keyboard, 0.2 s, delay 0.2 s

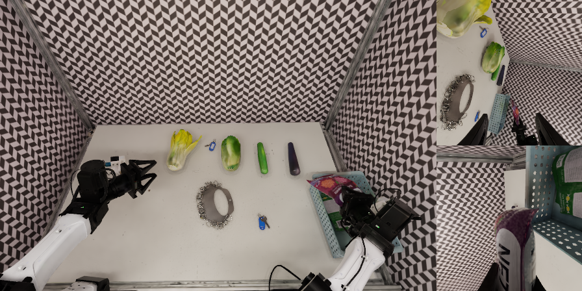R 386 696 380, -3 41 91, 0 91 -41, 25. L -218 664 447, 69 28 67, 15 -96 24, 54. Camera 883, -1 77 64, 100 1 0

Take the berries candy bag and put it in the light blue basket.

R> d16 f21 k2 e3 x5 L> a2 q1
